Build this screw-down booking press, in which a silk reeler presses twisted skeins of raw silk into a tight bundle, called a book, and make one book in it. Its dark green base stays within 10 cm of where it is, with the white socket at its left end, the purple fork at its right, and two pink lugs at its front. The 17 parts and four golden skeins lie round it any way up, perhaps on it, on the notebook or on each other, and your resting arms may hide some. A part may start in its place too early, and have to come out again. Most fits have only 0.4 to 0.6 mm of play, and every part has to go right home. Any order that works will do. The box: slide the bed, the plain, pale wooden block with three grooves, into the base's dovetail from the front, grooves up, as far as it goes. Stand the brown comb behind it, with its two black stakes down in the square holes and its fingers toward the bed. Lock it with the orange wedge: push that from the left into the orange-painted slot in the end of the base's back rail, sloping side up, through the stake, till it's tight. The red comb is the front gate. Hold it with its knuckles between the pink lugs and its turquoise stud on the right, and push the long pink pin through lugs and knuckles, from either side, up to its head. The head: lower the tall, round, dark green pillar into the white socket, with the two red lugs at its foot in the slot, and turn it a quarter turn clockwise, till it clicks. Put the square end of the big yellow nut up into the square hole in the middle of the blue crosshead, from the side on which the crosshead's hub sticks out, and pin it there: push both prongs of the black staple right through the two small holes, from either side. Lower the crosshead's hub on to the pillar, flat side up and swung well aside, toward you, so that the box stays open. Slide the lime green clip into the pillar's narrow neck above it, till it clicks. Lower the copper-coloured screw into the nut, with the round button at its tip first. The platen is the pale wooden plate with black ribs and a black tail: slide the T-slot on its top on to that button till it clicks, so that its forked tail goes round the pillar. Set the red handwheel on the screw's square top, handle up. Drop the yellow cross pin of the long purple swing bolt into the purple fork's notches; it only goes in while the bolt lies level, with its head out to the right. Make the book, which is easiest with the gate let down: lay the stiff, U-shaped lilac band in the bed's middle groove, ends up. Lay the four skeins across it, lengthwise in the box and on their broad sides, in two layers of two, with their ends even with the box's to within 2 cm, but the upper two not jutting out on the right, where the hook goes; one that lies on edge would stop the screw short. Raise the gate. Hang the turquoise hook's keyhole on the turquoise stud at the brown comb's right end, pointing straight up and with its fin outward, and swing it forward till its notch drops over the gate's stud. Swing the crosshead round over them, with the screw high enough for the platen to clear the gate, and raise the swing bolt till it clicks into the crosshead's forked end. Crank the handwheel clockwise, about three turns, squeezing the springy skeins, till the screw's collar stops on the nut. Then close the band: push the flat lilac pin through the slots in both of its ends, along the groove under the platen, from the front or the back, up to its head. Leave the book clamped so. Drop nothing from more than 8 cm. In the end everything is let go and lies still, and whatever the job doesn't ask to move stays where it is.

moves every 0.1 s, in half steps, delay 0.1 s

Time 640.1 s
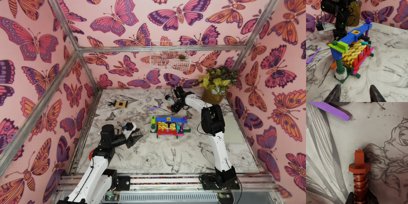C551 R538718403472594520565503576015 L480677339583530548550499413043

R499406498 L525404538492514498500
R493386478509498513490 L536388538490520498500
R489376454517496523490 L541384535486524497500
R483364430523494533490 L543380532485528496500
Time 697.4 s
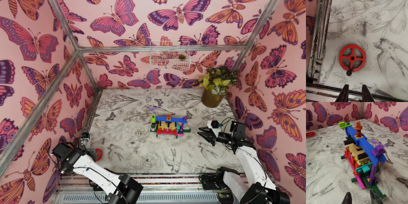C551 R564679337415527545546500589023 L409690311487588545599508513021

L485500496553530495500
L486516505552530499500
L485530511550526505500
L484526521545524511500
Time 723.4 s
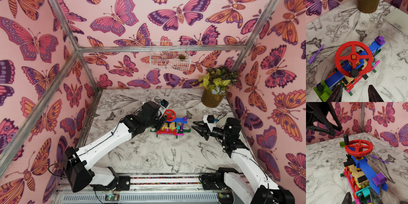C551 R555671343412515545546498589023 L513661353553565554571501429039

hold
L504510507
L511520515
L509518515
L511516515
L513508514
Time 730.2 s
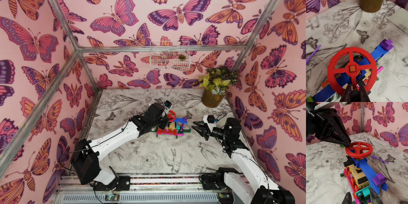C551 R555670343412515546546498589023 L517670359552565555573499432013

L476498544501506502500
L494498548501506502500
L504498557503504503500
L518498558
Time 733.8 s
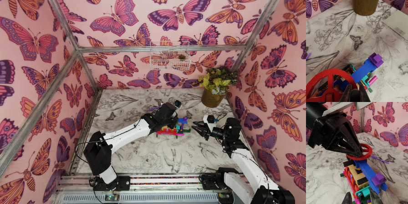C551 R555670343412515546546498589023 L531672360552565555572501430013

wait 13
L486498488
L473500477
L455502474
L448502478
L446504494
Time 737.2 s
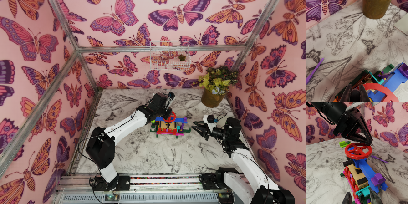C551 R555670343412515546546498589023 L525671374552565555572501430013

L551512472
L541512459
L533514451
L516514444
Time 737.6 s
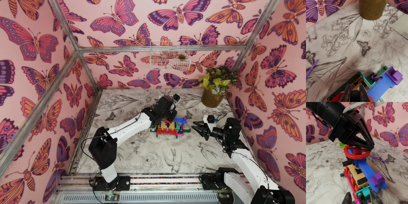C551 R555670343412515546546498589023 L531671369552565556572502430013

L495514445
L478508451
L468508457
L458508469
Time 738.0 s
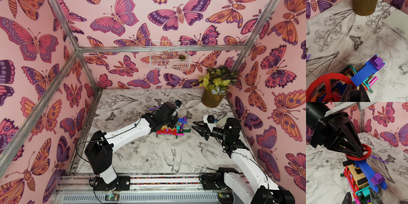C551 R555670343412515546546498589023 L531672359553566554571501429013

L452508477
L448508493
L446508501
L449508514
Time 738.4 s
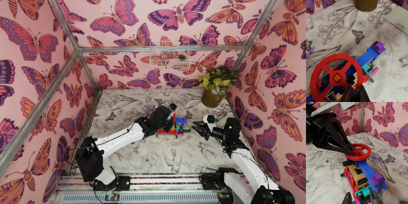C551 R555670343412515546546498589023 L523672355552566555572501431013

L452508525
L461506538
L468506543
L479506550502506500500
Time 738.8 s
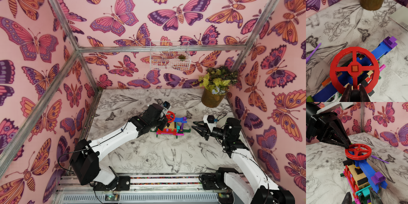C551 R555670343412515546546498589023 L516672359552566555573499431013

L489506557503506503500
L503506567
L515504570
L532504560
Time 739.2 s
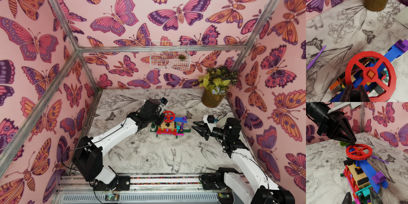C551 R555670343412515546546498589023 L514673366552566554572500431013

L541504550
L534504536
L536504528
L538504520
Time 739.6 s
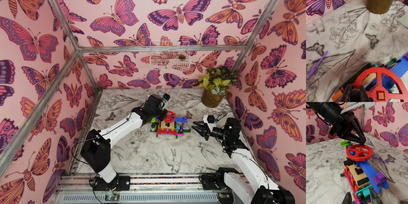C551 R555670343412515546546498589023 L517673373551566555573501431013

L541504517
L538504514
L534504511
L535504507
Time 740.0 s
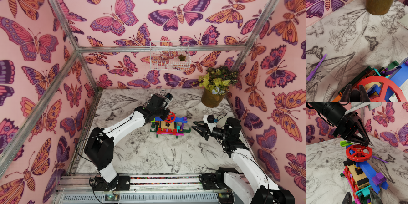C551 R555670343412515546546499589023 L521673374551566555572502431013

L536504505
L531504506
L531504502
L532504498500502494500
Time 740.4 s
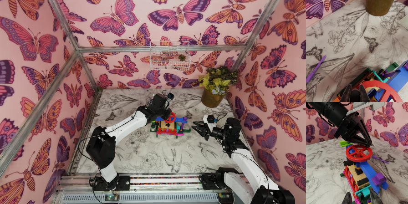C551 R555670343412515546546499589023 L523673374550566556573503431013

L530504497500504494500
L528504497500504494500
L527504499500506494500
L527504499500506494500
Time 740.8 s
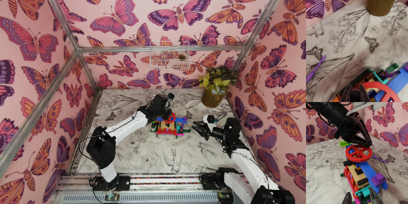C551 R555670343412515546546498589023 L523673374549566556574503432013

L527504499498506493500
L527504499498506493500
L525504498500506494500
L517504498499504496500
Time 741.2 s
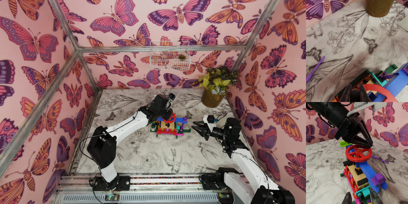C551 R555670343412515546546498589023 L525673374550566556573503432013

L510502501
L501504502
L495504503
L493502502
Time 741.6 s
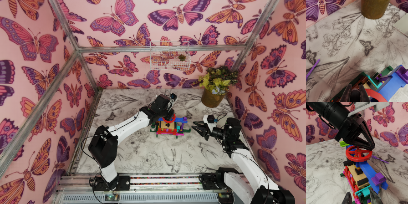C551 R555670343412515546546499589023 L527673374553565555571501430013

L493504504
L493502504
L493502502
L493504502
L493504502
L495502503
L496502501
L496502499
L498504500
L496502501
L496502501
L498502500
L498502500
L503502497
L508502494
L510502492
L513502491
L518502488
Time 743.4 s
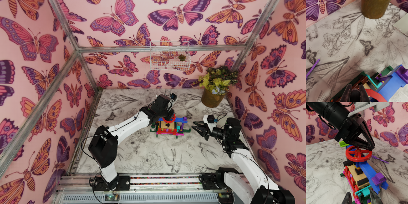C551 R555670343412515546546499589023 L527673373552565555572501431013

L518502486
L520502485
L519502482
L519502482
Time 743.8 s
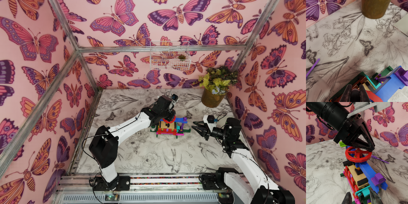C551 R555670343412515546546499589023 L528673373551565556573502431013

L520502478
L522502472497504497500
L522504471497506497500
L523504467497506497500
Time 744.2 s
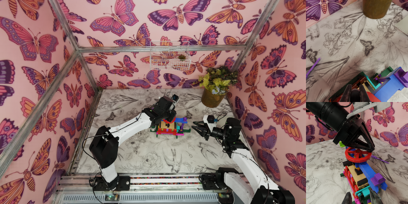C551 R555670343412515546546499589023 L529673372550565558574503433013

L500500500500500500500
L500500500
L497500503
hold
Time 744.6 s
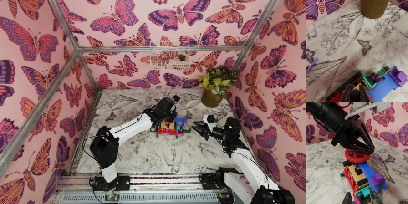C551 R555670343412515546546499589023 L530674370550565557573502432013

L503500495498502500500
L508502492498504500500
L511504488497506497500
L512504486497506497500
L513504483497506497500
L514504477496506499500
L515504473496506499500
L514504469496506499500
L510504468
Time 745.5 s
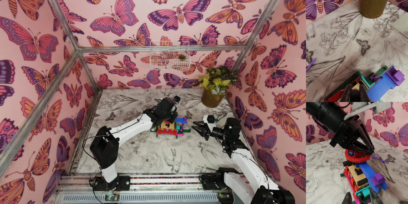C551 R555670343412515546546499589023 L531674369551565556573502431013

L506504470
L505504466
L502504461
L502504461497504497500
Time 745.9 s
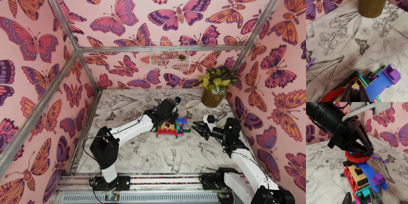C551 R555670343412515546546499589023 L532674368551565556573503431013

L497504462
L494504467
L491506469
L490506468
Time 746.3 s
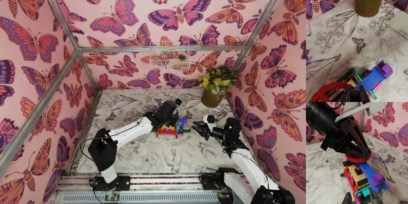C551 R555670343412515546546499589023 L533674364552565555572502430013

L487506470
L487506470
L485506471
L483506471
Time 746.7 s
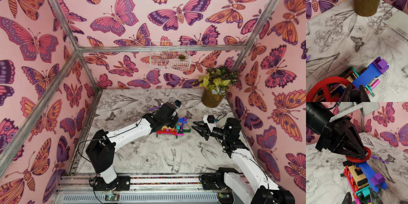C551 R555670343412515546546499589023 L532674362553564555572501430013

L481506470
L477508469
L474508466495502503500
L472508466495502505500
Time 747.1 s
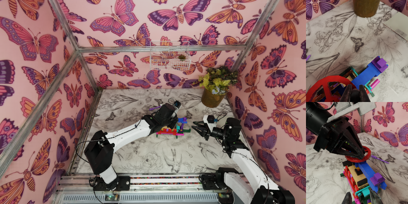C551 R555670343412515546546499589023 L531674361554563556572501430013

L467510467495502505500
L500500500500500500500
L500500500
hold
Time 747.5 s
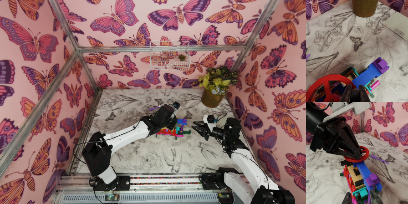C551 R555670343412515546546499589023 L531674360555562556571501430013

hold
hold
L498500500500500500521
L498500500500500500521
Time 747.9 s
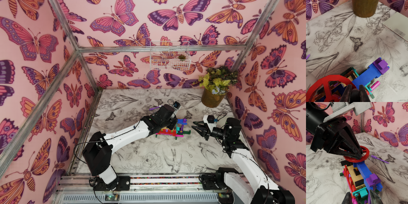C551 R555670343412515546546499589023 L531674360555562556571501430017

L500500500500500500514
hold
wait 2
R512512493497500497500 L490486489
R525522484494502492500 L479474478
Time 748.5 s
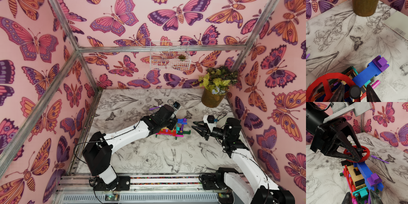C551 R555671343412516546546499589023 L531674360554563556571501430033

R536534474493500488500 L462456461
R536538464491498485500 L449440448
R533536461491494485500 L435440456502504499500
R527532459493492488500 L424452472500506500500
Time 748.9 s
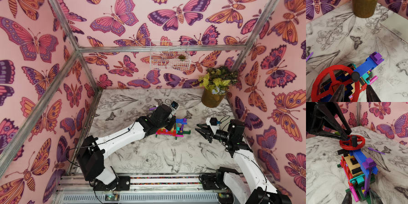C551 R562676340416522549550499587023 L526667355555562556571500430033

R513520466494490492500 L424484507500512502500
R501512473495490497500 L427508535499516504500
R492502482498490500500 L436520548501524504500
R493494488500494502500 L449520547502530500500
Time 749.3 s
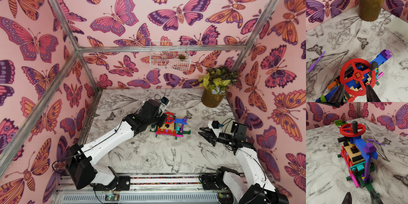C551 R566679337417528547549499587023 L514662360556560557572500430033

R494492492501494502500 L458518545502534499500
R495490495 L463520546505534497500
R497490497 L467522547505536495500
R498492500 L471518550510536494500
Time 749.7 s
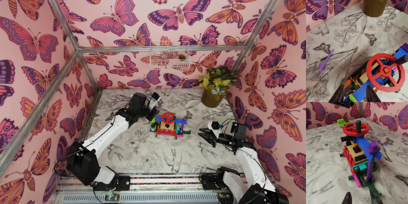C551 R565679336416528546547499588023 L502666370559562552567499425033

R498498500 L473514551512534493500
L477518550515534491500
L478522546515532489500
L478530546515530489500
